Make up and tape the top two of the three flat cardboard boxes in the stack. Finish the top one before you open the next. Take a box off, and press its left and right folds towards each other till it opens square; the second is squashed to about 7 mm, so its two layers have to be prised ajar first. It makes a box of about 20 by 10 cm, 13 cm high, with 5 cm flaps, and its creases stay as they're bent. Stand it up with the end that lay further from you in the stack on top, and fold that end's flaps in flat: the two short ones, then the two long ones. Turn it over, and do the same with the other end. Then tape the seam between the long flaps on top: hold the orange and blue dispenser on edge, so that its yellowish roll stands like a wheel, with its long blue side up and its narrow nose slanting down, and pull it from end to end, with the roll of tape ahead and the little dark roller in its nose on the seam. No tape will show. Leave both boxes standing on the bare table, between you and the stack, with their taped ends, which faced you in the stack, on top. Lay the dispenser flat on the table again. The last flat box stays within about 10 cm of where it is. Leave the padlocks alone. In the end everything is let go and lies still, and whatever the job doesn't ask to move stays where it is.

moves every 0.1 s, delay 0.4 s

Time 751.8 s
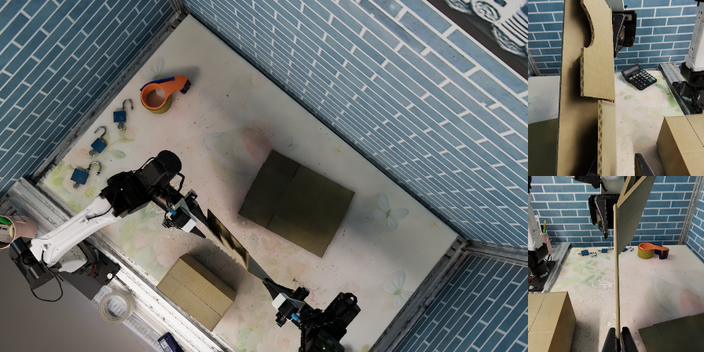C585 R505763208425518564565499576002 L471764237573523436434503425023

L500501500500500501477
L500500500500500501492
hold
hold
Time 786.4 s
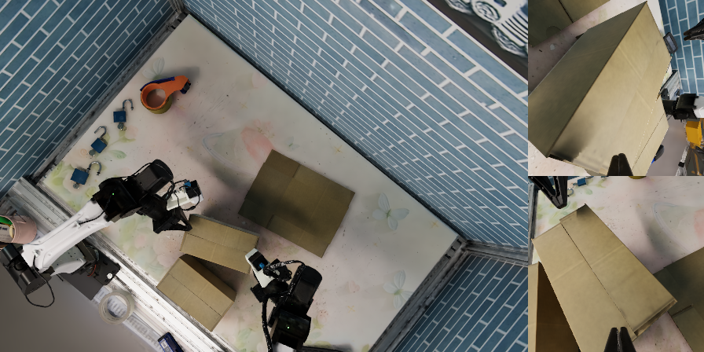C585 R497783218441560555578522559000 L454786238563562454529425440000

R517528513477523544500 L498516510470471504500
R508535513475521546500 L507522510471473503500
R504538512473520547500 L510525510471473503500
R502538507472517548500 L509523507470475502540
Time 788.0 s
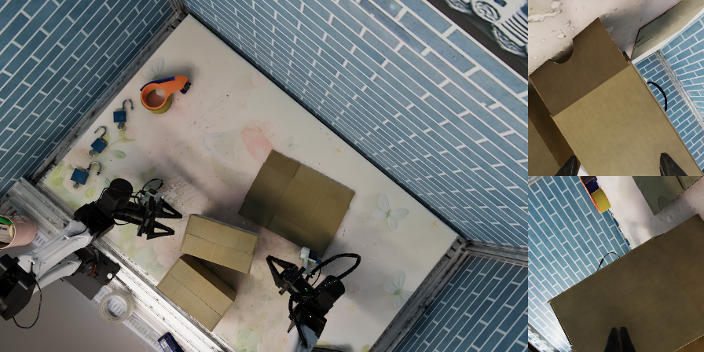C585 R507807217429516568476586454000 L443811240589537474543448573059

R498513496497500503500 L498500496
R498514496497500503500 L498500496
R498512496497500503500 L498500496
R499507497 L499500496
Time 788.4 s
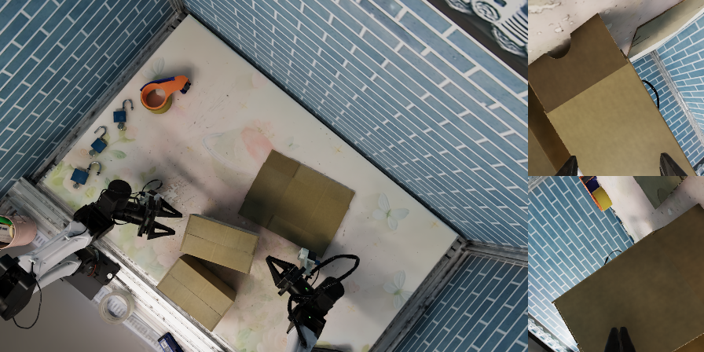C585 R507807217428514568471583452000 L443810240590536475541450576059

L500500497
hold
hold
hold
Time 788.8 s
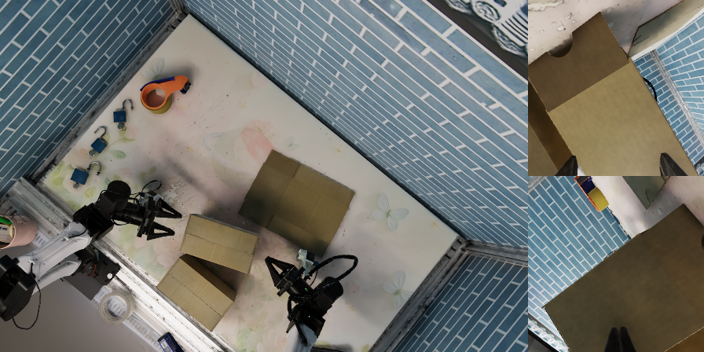C585 R507810216428514568469581450000 L443810239590535475540450577059

hold
hold
hold
R497493507502502497500 L508501505502498502500
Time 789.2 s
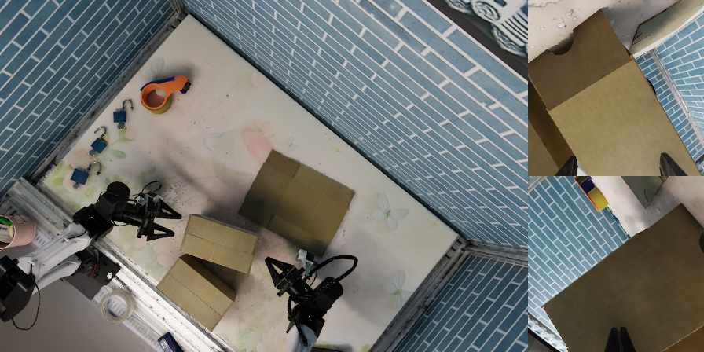C585 R507810216428514568469581450000 L443810239591534475540450577059

R494486513504504494500 L516501510504497503500
R483486515504504495500 L526501506505498504500
R474485517504503496500 L533499504506499505500
R478487513503502496500 L527495504506500502500
R488489510502503497500 L518495508504499501500
R495488507503503497500 L511497509503499500500
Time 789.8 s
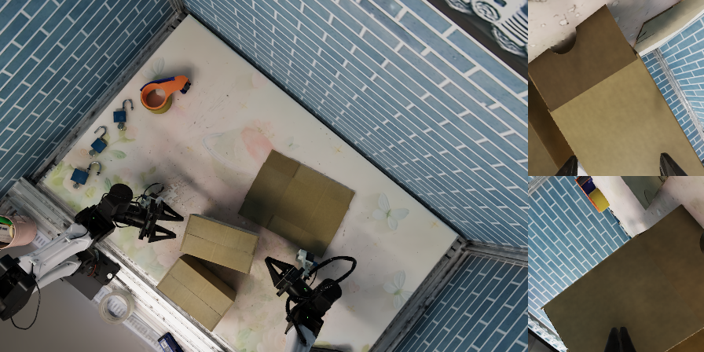C585 R506810216428514568468581450000 L445811237589536474542450576059

R494489505503502497500 L509497506
R491490499504501496500 L509497506501505499500
R488490494504500495500 L509497507499509498500
R487490488504499496500 L510497510498511498500
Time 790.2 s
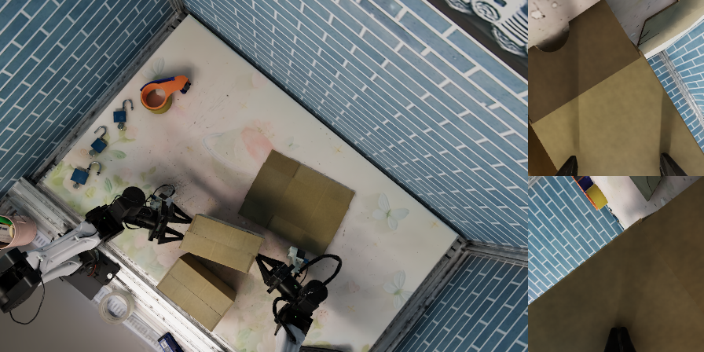C585 R500810218429514569468581450000 L451811236588539472546449573059

R486489484504497498500 L510496510498511497500
R487493485502497499500 L509495510498510497500
R488497487501497500500 L508494509499508496500
R490498490 L506494506499507496500
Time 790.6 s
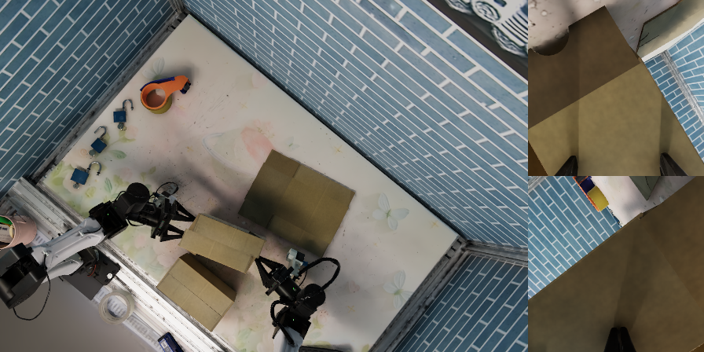C585 R499809216430515570468581451000 L452811238587540469548450572059

R491499492500498500500 L504493503500505496500
R493498495 L503493501499504497500
R494496497 L503493502499503498500
R495496498 L503494502499503498500
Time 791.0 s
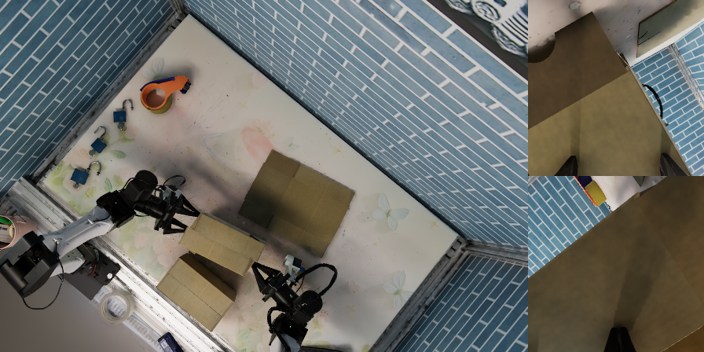C585 R497809212429514569468581451000 L455811241585538462553451569059

R495495499 L503494503499502498500
R495495499 L502495503
R495495499 L502495503
R495495499 L502496502
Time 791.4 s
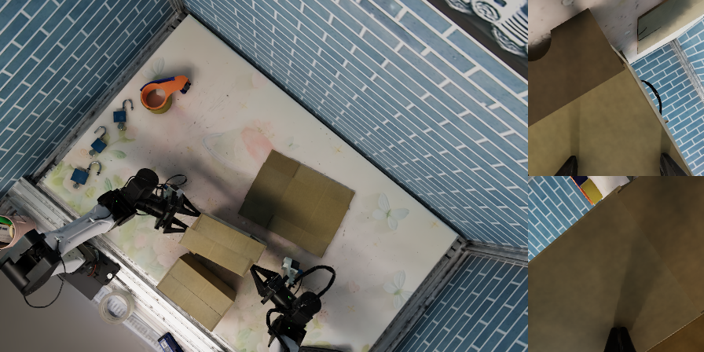C585 R496810210429514569467580449000 L455811241584536461553450568059

R496495500 L502497501
R497496501
R497498501
R497500501
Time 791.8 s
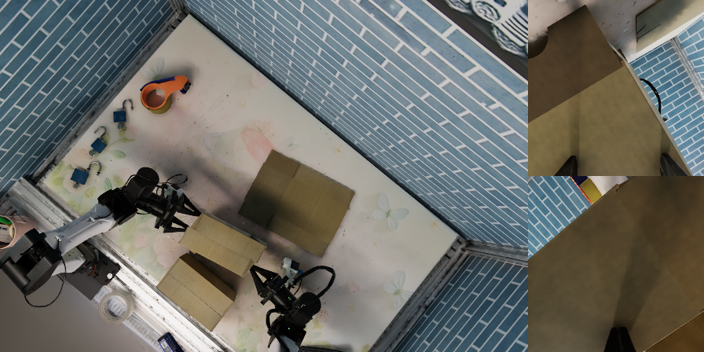C585 R495810210429514569467580450000 L456810241584535460553450568059

R498500501
R498500501
hold
R503498501 L497501500
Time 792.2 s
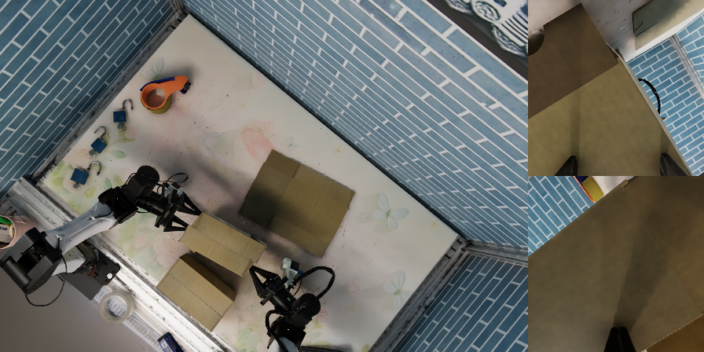C585 R495809210429514569469581451000 L456810242584535459553449568059

R508496501501499499500 L494501500500501500500
R512501501500499500500 L493502501
R516504501499500501500 L492502503
R518505504 L491501501501499500500
R519507508498502502500 L490501498501497500500
R521500512500503501500 L493504497501497502500
R522493515503503500500 L496507498501496503500
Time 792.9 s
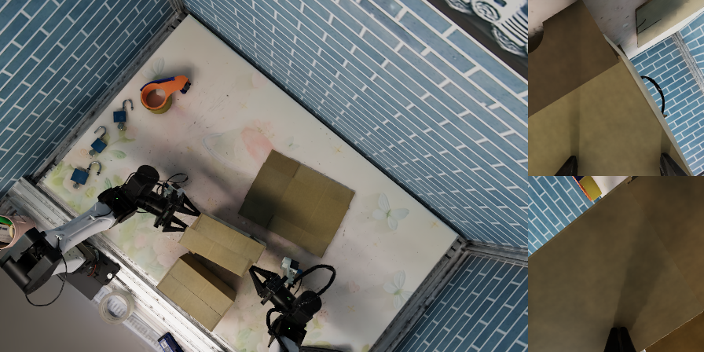C585 R495809210427515567471582450000 L455809241584534457554449567059

R515496510502503500500 L500506499501496502500
R508503506499504501500 L501505499501496502500
R505506502497503503500 L501506497501497502500
R505507501497503503500 L500506496501498503500
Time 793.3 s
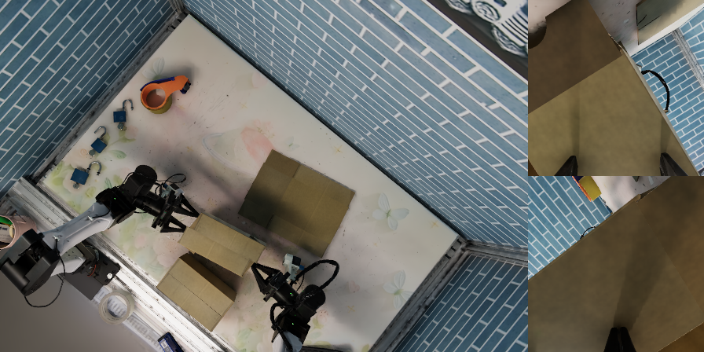C585 R497809213426515566472582450000 L454809241584533457554448566059

R504508500497503503500 L500507496501498503500
R504509499497502503500 L499507496501498503500
R504509499497502503500 L499507496501498503500
R504509499496502503500 L499507496501498503500
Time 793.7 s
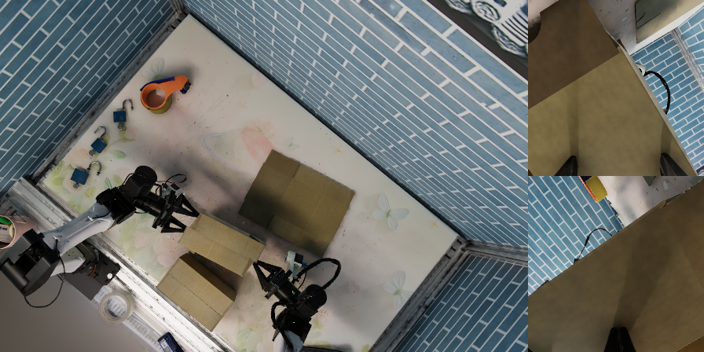C585 R498807214427514567472583452000 L454808241584532457553449567059

R504509499496502503500 L499507496501498503500
R504509499496502503500 L499507496501498503500
R504509499496502503500 L499506496502498502500
R503508499497501502500 L499506497
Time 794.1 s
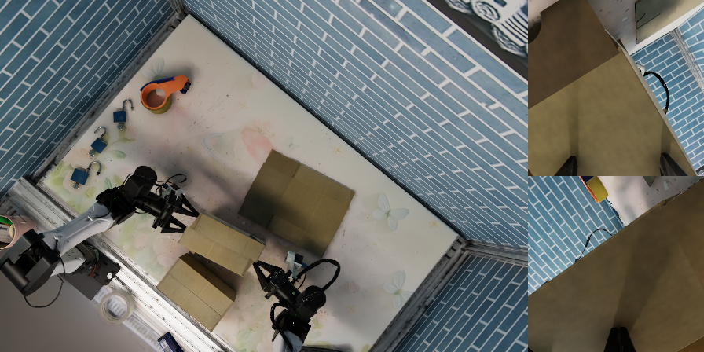C585 R498807214428514568471583452000 L454808241584532457554449567059

R503507500497501502500 L499505497
R503507500497501502500 L499505497
R503506500 L499504498
R502503500 L499503499
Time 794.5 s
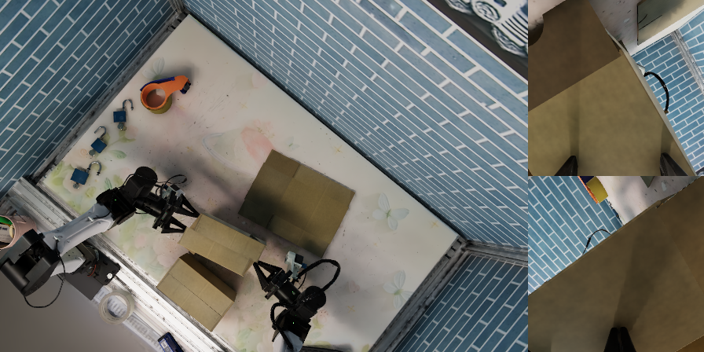C585 R498808214428514568470583452000 L454809240584533458554450568059

R502501500 L499502501
hold
hold
hold
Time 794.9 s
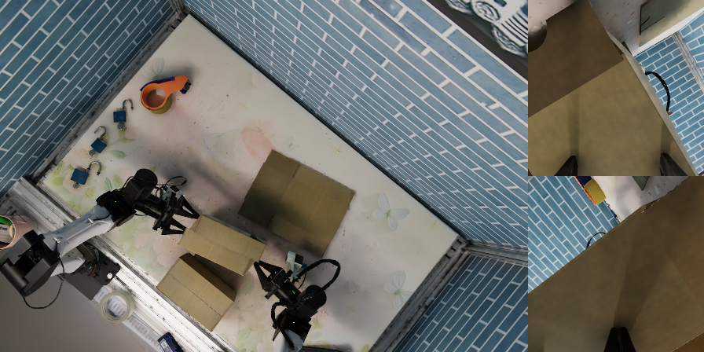C585 R498809214428514568469581450000 L454810239584534458554449567059

hold
hold
hold
R502499500
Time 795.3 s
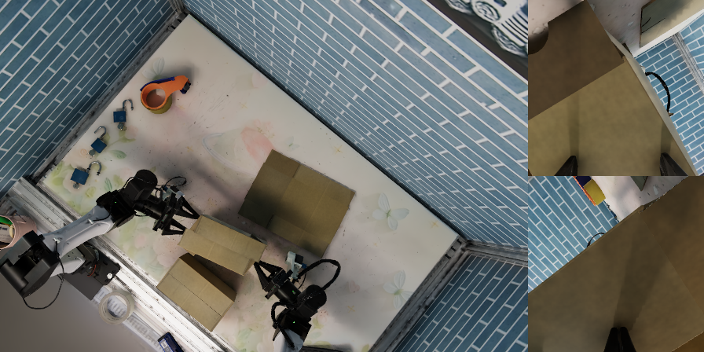C585 R498809214428514568469581450000 L454810239584534459554449567059

R502499500
hold
hold
hold
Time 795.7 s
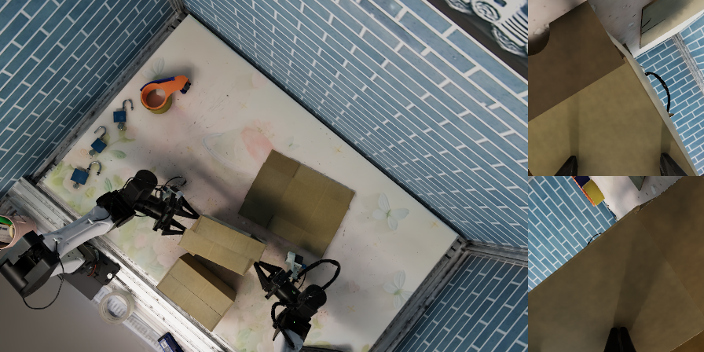C585 R498810214428514568469580449000 L454810239584535459554449567059

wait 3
R504499503 L499499498
R509499506 L498498497
R507499505 L497498496
R505499503 L497499496
L497502496
L498503496
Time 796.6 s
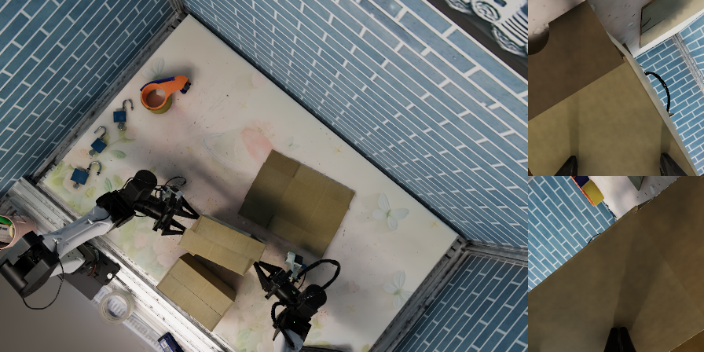C585 R498810214428514568468580449000 L454810239584535459554449567059

L499503498
hold
hold
hold
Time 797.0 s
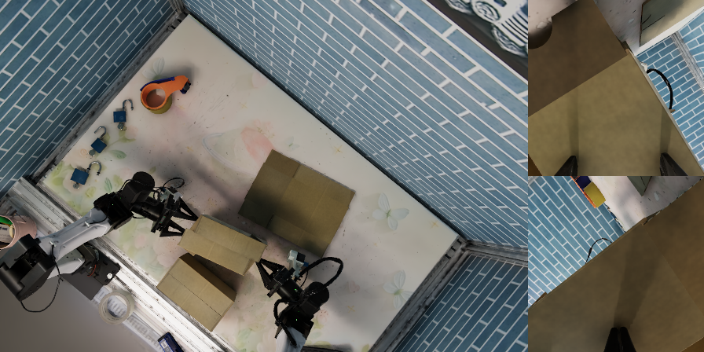C585 R500810215428515568468580449000 L453809238585534459553448567059

hold
hold
hold
hold
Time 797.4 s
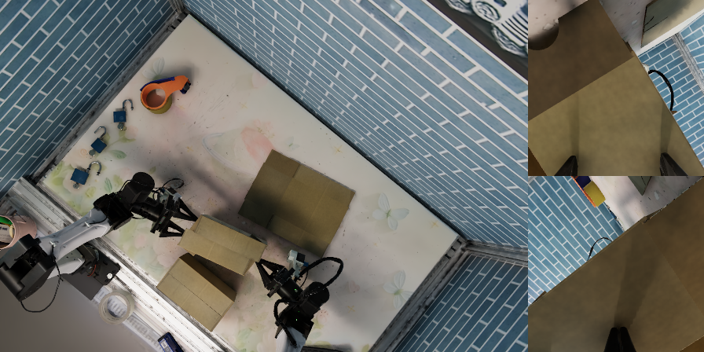C585 R500810215428514567469580449000 L453810238585535459553449567059

R497496502501502499500 L504504499498500501500
R493493503501503498500 L508508498498500502500
R491492503501503498500 L510508496498500502500
R491492501500503499500 L510508495498500502500
R489491498499501500500 L510499500
R486491494498499502500 L510493504500502501500
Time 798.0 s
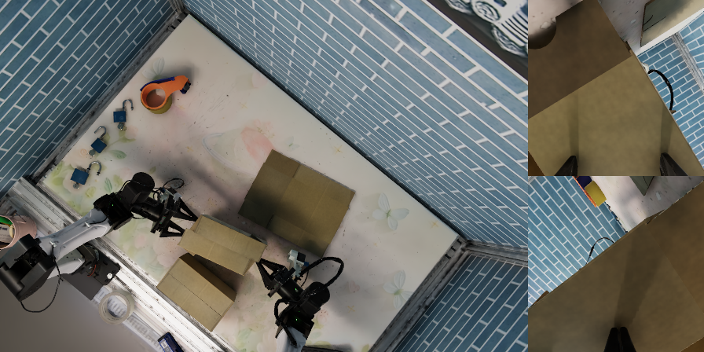C585 R500809215428514568469581450000 L453810238585534459553449567059

R484490491499497501500 L510487504500503499500
R483489490500497499500 L510482504500505497500
R482485490503496497500 L509479505503504494500
R482481491506495496500 L509475507506504492500
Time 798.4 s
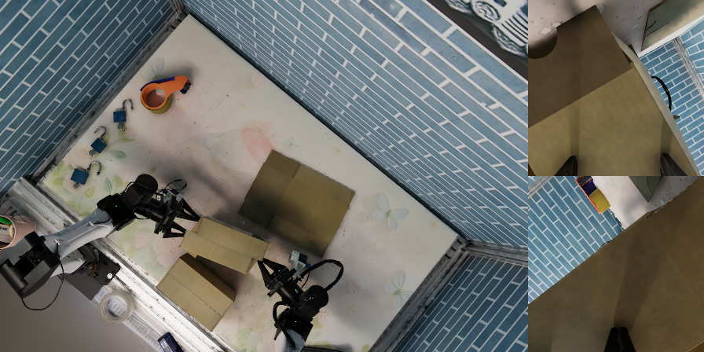C585 R501808216431515571467581451000 L455811238584536460553451569059

R483483491507495495500 L509476508507504491500
R484486492506495495500 L509476508507504490500
R484491492504495497500 L507480506505503491500
R485496493502496498500 L505484503504503493500
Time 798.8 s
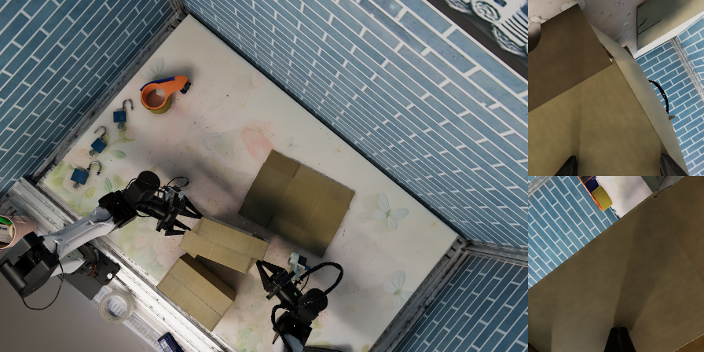C585 R500804215431515571469582452000 L457809240584536460553450568059

R487498494501496499500 L505485502503503493500
R487499494501496500500 L504486502503503494500
R487498495500496500500 L504486503502503494500
R488497495501497500500 L504486502502503494500
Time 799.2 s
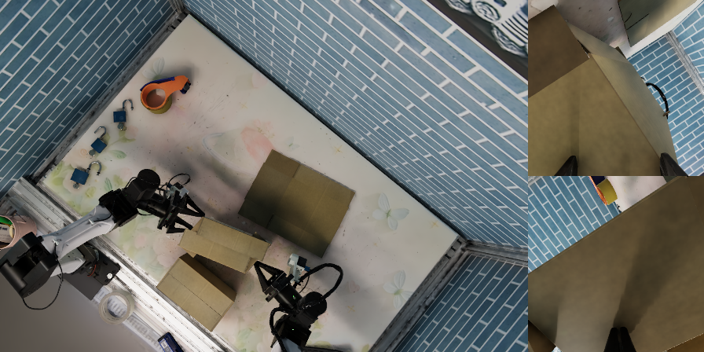C585 R499801214431514571473586456000 L458806241585534461552445566059

R488497495501497500500 L504487501502503495500
R488497496501497500500 L503490501502502496500
R490496497 L501495500
R494497498 L500499500
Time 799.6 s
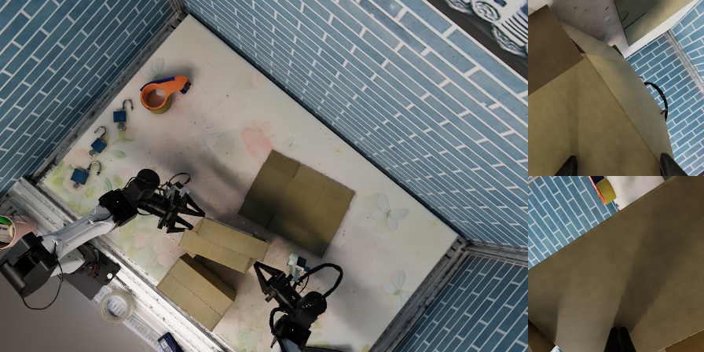C585 R499801213430515570474586456000 L459805241586534461551444565059

R499498499
L499502500
R502500501 L499502501
R502500501 L499502501
